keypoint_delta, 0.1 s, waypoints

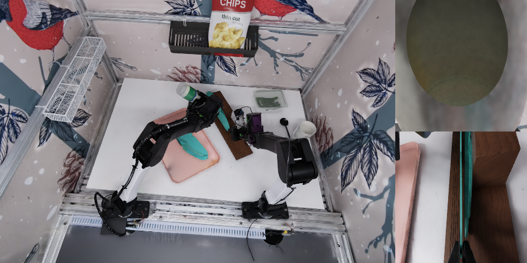R 187 917 534, -48 69 55, 87 27 41, 2. L 1 804 661, -34 26 90, -60 68 -43, 62. Camera 969, 2 87 50, 100 -2 0

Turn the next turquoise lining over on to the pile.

R473478476547516517541506513 L433490501497466504442517474
